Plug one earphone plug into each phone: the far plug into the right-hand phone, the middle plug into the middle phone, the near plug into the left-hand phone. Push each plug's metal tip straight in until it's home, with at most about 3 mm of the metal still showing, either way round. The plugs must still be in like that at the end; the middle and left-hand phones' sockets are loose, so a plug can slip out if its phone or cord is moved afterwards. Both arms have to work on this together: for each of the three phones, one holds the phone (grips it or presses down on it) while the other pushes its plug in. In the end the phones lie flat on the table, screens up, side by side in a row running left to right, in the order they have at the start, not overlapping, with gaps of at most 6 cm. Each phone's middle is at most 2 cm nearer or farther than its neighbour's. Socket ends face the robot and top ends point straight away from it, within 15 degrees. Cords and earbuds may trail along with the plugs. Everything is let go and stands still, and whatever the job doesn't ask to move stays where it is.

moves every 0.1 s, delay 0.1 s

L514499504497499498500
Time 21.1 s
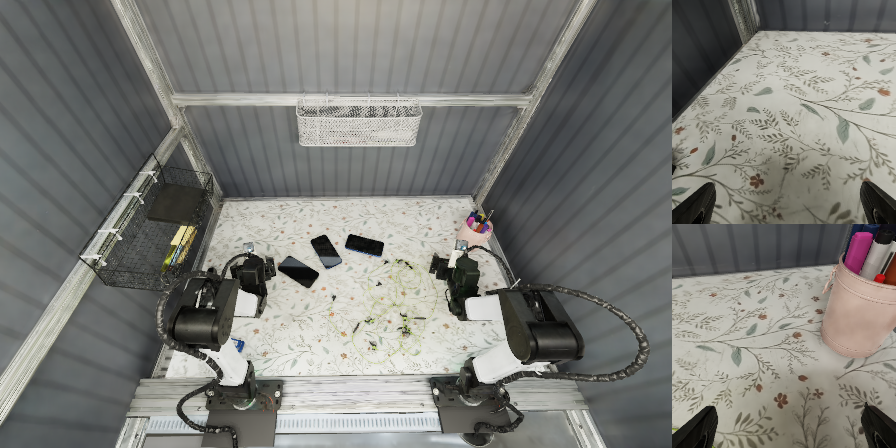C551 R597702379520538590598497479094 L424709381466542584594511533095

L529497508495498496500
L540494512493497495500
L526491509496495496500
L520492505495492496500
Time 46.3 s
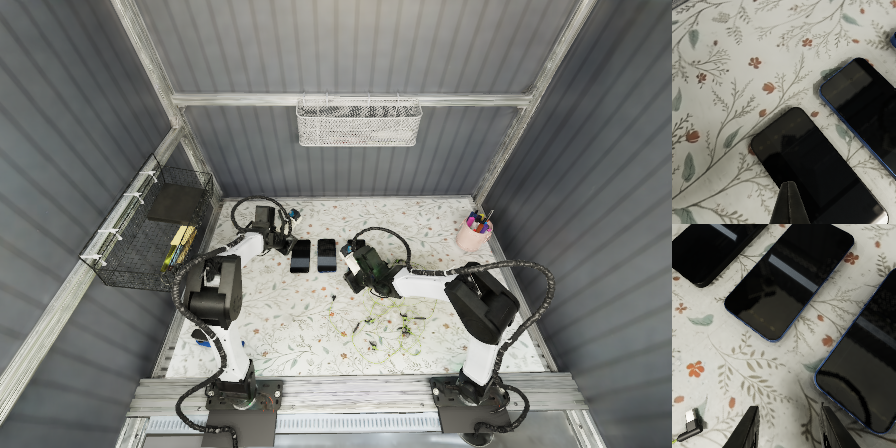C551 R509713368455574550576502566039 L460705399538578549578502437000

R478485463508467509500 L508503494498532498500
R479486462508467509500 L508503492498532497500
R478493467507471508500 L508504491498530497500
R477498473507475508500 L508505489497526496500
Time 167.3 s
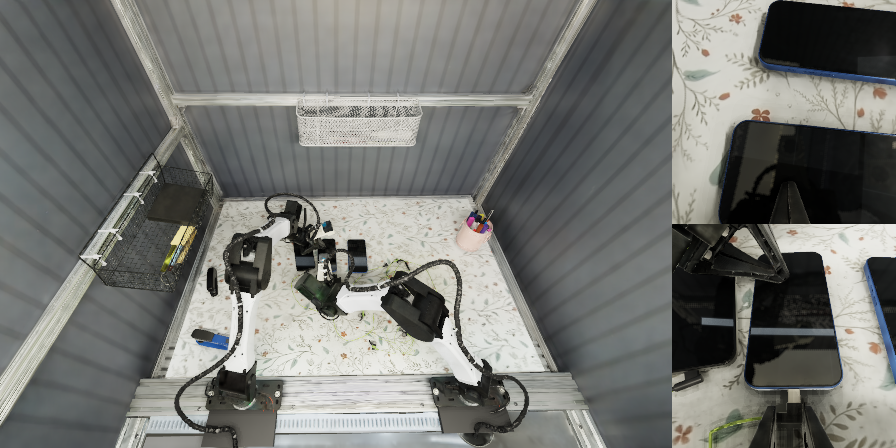C551 R490720372499559581600497503018 L488720402566574511515502401000

R499503501 L497512496498500504500
R499503501 L498511496498500504500
R500503501 L498511496498500503500
R500503501 L498512496498500503500
R500503501 L498511496498500504500
R500503501 L498512496498500504500
R500502501 L498512496498500504500
R502502501500501499490 L497512496498500504500
R504503501500502498490 L498512496498500504500
R505503501500502497490 L498511496498500504500
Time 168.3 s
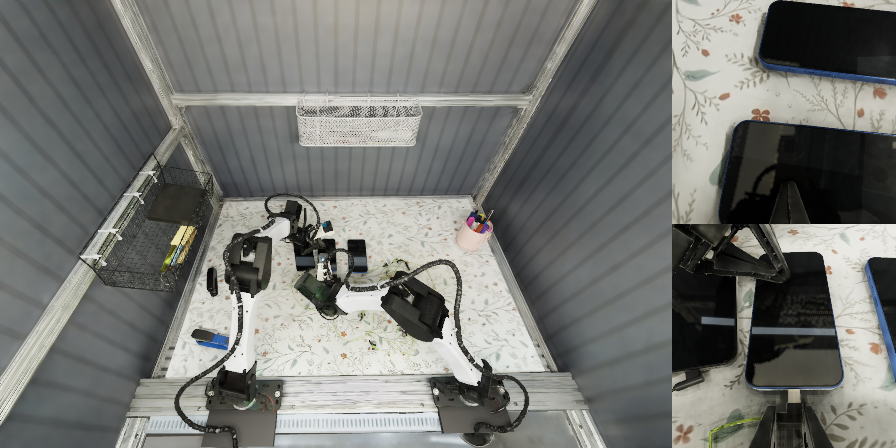C551 R490720372499559581600496504018 L488720402566574511515502401000

R506504501500502497490 L498512496498500503500
R507506501500502497490 L497511496498500503500
R507508501500502497490 L498511496498500504500
R508509501500502497490 L498512496498500504500
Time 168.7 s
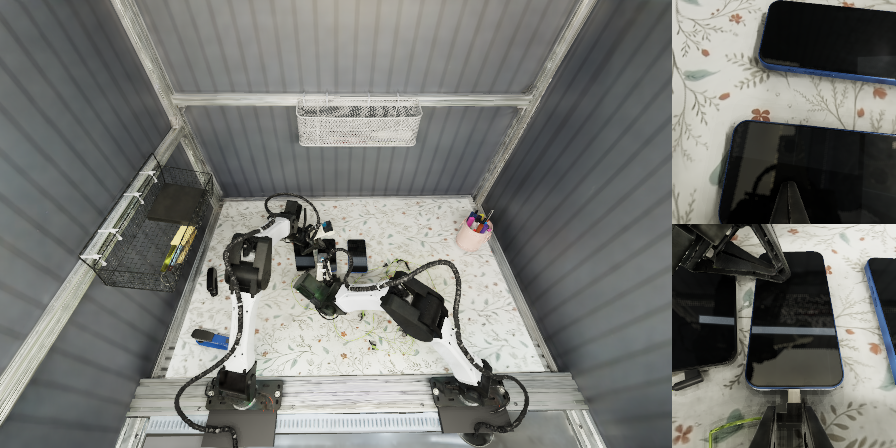C551 R490720372500559581600495503018 L488720402566574511515502401000

R508510501499502497490 L498512496498500504500
R508509501499502497490 L497512496498500504500
R508507500499502497490 L498512496498500504500
R508507499499501497490 L497511496498500503500
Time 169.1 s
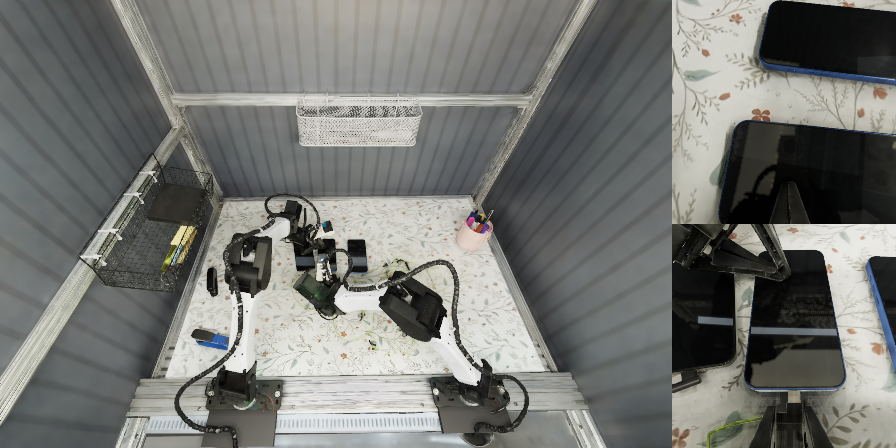C551 R489721373501559581600495503018 L488720402566574511515502401000

R508507499499501497490 L497511496498500503500
R508507499499501497490 L497511496498500503500
R508507499499501497490 L498511496498500503500
R508507499499501497490 L498511496498500503500
R508507499499501497490 L498511496498500503500
R508507499 L498511496498500503500
R508507499499501497490 L498511496498500503500
R507507499 L498511496498500503500
R506505500498501499490 L497511496498500503500
R504503502497500500490 L497511496498500503500
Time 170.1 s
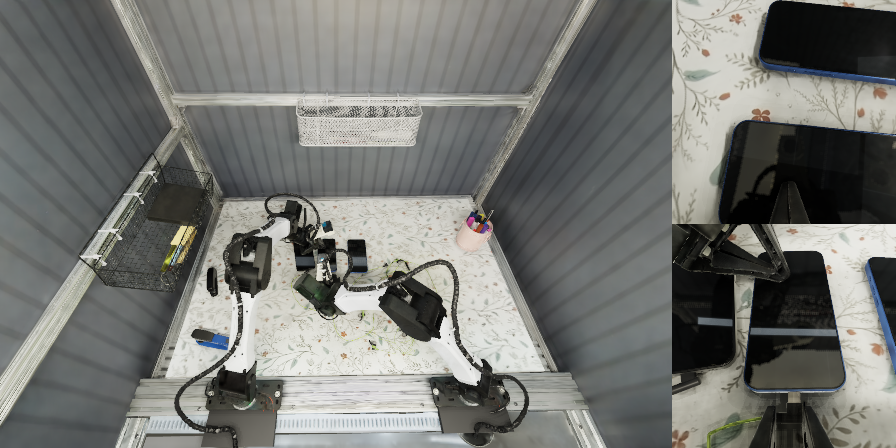C551 R490721373501558581600495503018 L488720402566574511515502401000

R503503503 L498511496498500503500
R503502504 L498511496498500503500
R502502506 L498511496498500503500
R502501508 L497511496498500503500
R501501509 L498511496498500503500
R500501509 L498511496498500503500
R499501506 L498511496497500504500
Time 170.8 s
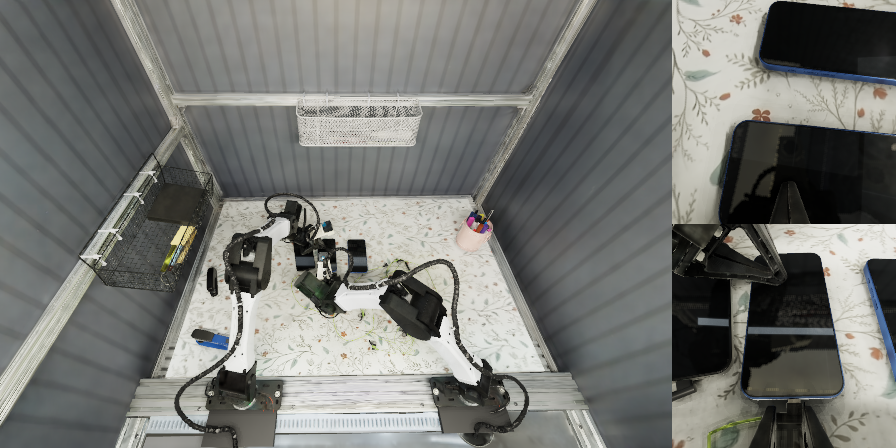C551 R490721374501559581600495502018 L488720402566574512515502401000

R499501505 L497511496498500504500
R499501505 L497511496498500504500
R499501505 L497511496497499504500
R499501505 L497511496497499504500
R499501505 L497511496497499504500
R499501505 L497511496497499504500
R499501505 L496511496498499504500
R499500505 L497511496498499504500
R499499506 L497511496497499504500
R499499506 L496511496497499504500
R499498506 L496511496497499504500
